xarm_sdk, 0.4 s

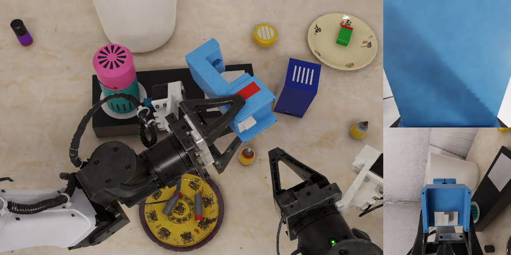R 181 -123 260, 92 35 -18, -9 -25 -96, 0. L 250 -77 238, 50 -85 17, 9 24 97, 64. Camera 3 -2 745, 41 -2 -91, -1 -100 2
right.set_servo_cartesian([180.6, -122.9, 260.4, -100.6, -11.6, -67.3])
right.set_gripper_position(0)
left.set_servo_cartesian([249.8, -77.1, 238.4, 80.2, 11.2, 28.4])
left.set_gripper_position(579)

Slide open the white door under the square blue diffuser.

right.set_servo_cartesian([194.9, -92.5, 248.6, -100.6, -11.1, -66.7])
left.set_servo_cartesian([249.7, -77.0, 238.4, 80.2, 11.3, 28.4])
left.set_gripper_position(212)
